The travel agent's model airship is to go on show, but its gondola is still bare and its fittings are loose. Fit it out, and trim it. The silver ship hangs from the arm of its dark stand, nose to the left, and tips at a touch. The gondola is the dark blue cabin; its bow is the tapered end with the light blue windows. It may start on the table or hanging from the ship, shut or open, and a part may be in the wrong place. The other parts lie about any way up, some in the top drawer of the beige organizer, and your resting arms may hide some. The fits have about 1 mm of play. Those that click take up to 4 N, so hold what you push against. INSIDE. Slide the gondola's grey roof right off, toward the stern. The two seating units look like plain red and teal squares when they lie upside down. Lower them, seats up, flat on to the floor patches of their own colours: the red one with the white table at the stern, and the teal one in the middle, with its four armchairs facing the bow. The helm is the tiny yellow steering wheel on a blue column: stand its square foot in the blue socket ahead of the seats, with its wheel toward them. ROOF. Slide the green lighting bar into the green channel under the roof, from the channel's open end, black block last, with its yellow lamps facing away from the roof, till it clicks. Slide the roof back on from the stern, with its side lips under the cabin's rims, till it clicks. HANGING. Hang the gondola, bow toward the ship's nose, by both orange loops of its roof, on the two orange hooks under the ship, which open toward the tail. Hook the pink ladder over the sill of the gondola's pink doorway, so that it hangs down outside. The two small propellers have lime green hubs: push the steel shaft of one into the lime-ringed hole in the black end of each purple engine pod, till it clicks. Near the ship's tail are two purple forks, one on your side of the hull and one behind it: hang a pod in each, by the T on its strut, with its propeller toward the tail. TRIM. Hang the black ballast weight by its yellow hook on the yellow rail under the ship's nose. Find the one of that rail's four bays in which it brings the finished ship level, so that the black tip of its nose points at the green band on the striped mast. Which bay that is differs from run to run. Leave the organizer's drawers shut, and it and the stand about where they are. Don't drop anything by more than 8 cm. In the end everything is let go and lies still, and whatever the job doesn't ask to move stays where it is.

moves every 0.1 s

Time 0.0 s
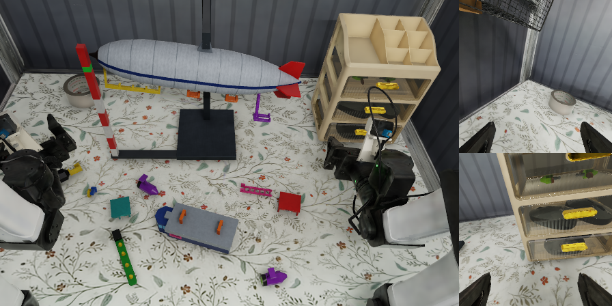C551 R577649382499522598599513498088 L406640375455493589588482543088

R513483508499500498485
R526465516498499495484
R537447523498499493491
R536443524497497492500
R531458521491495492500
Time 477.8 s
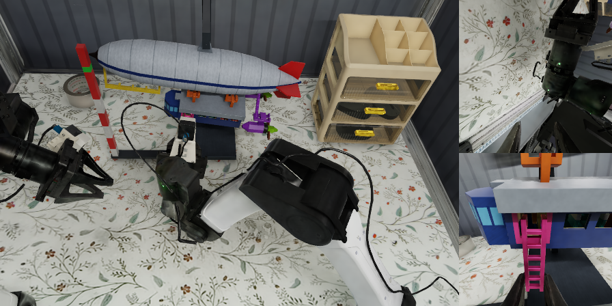C551 R483648384500505600599516500017 L454638337581559504557421520033

R499510501
R499513501
R499514501
R499515501
R499515501
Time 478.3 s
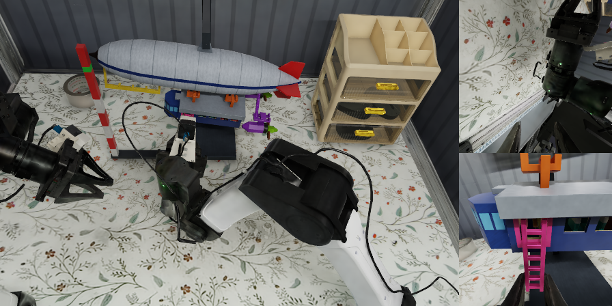C551 R483647384499504600598517500017 L454638337581559504557421520033

R500515500
R500515500
R500514500
R500510500
R500505500
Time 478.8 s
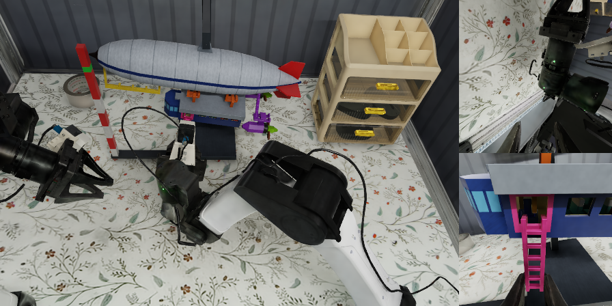C551 R483651384500505600599516500017 L454638337581559504557421520033

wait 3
R500500499501501500490
R500500497
R500500496
R501498494
R501497494
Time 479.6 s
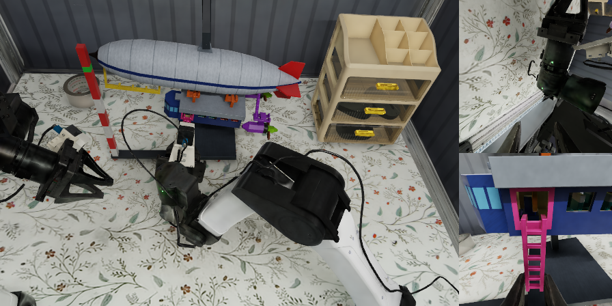C551 R482651383500504600599517500017 L454638337581559504557421520033

R502497493
R502498494
R503498496
R503498497
R503499497
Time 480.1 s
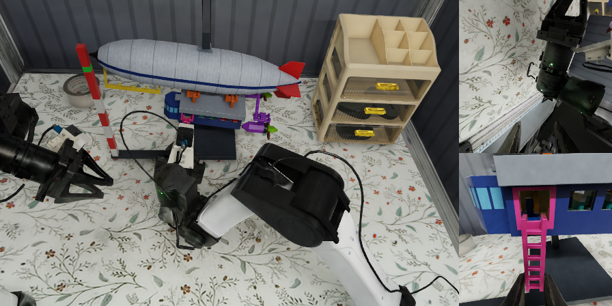C551 R482651382500504600599517499017 L454638337581559504557421520033

R503499497
R503498497
R502499498
R501499498
R501499499
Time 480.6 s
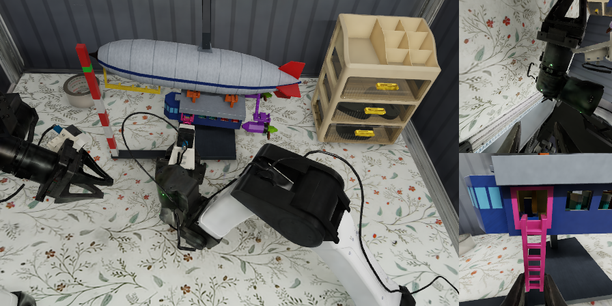C551 R483651382500503600599516499017 L454638337581559504557421520033

R501499499
hold
hold
hold
hold
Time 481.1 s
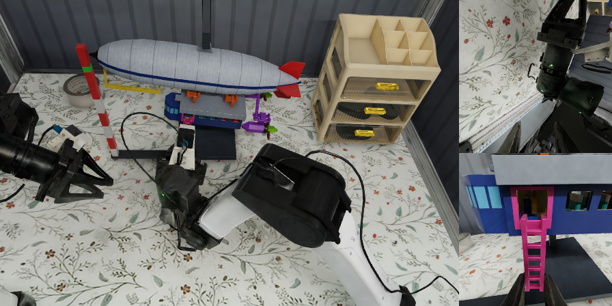C551 R483651382501504600599515499017 L454638337581559504557421520033

hold
R499498500
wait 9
R499498499
R500497497500498500490
R500497496
R501497495501497500490
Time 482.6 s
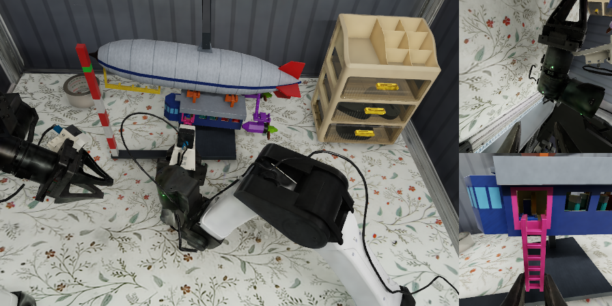C551 R483650381500504600599515499017 L454638337581559504557421520033

R500498495501497501490
R500498495501496501490
R500498496501497501490
R499498497
R499499498
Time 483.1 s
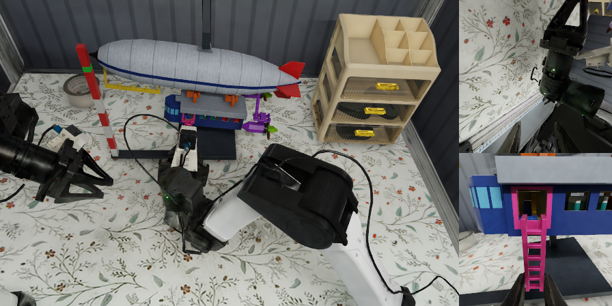C551 R484650380497504600599515502017 L454638337581559504557421520033

hold
hold
hold
hold
hold
hold
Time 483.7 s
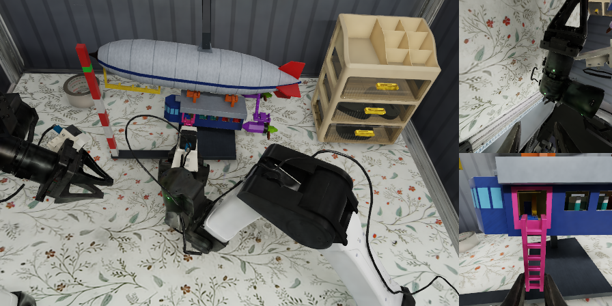C551 R483650379496504600599515503017 L454638337581559504557421520033

hold
hold
hold
R499501500500500500525
R499501500500500500525
